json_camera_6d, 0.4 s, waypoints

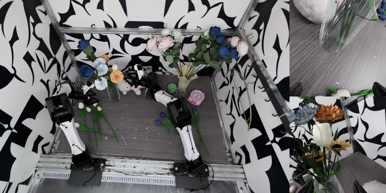R -114 -132 1004, -92 -34 17, 35 -56 75, 51. L -346 8 1083, 80 14 59, 46 48 -74, 93. Camera 997, 0 -57 -83
{"right": {"position": [-0.114, -0.132, 1.004], "rotation": [0.158, -0.755, -0.637, 0.346, -0.562, 0.752], "gripper": 0.051}, "left": {"position": [-0.346, 0.008, 1.083], "rotation": [0.386, -0.864, -0.323, 0.463, 0.484, -0.743], "gripper": 0.093}}

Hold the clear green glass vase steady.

{"right": {"position": [-0.111, -0.147, 0.969], "rotation": [0.202, -0.679, -0.706, 0.326, -0.633, 0.702], "gripper": 0.051}, "left": {"position": [-0.291, -0.036, 1.081], "rotation": [0.207, -0.611, -0.765, 0.205, 0.791, -0.576], "gripper": 0.094}}
